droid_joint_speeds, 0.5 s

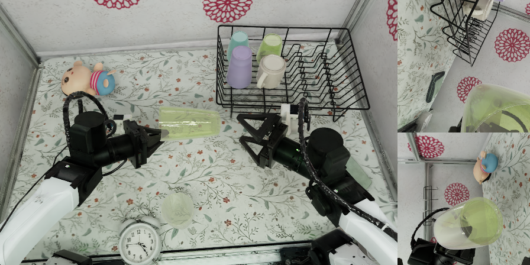R joints 20 50 28 10 -29 83, 268 -116 248, 64 75 -16, -7 -15 -99, 93. L joints -20 73 39 7 40 -92, 295 76 201, 41 -85 -34, 43 -15 89, 7. Camera -40 -3 835, 47 -1 -88, -7 -100 -2

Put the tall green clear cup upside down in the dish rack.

[0.10, -0.15, -0.15, 0.13, 0.07, 0.16, 0.00, -0.04, 0.05, -0.11, 0.36, -0.01, -0.21, 1.00]
